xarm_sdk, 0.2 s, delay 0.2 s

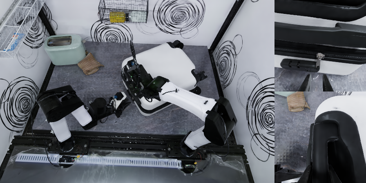R 293 -17 202, 62 35 -70, 50 -87 0, 28. L 232 12 89, 55 -80 -24, -82 -57 1, 20. Camera -176 -43 894, 51 0 -86, 3 -100 2
right.set_servo_cartesian([292.6, -17.3, 201.8, 179.7, -45.3, 30.0])
right.set_gripper_position(261)
left.set_servo_cartesian([231.8, 11.6, 89.4, 177.8, -76.1, -53.1])
left.set_gripper_position(189)

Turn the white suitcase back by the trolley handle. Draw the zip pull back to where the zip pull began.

right.set_servo_cartesian([294.7, -10.8, 197.0, 180.1, -44.5, 29.5])
right.set_gripper_position(168)
left.set_servo_cartesian([232.1, 14.3, 87.8, 179.0, -75.6, -56.3])
left.set_gripper_position(185)
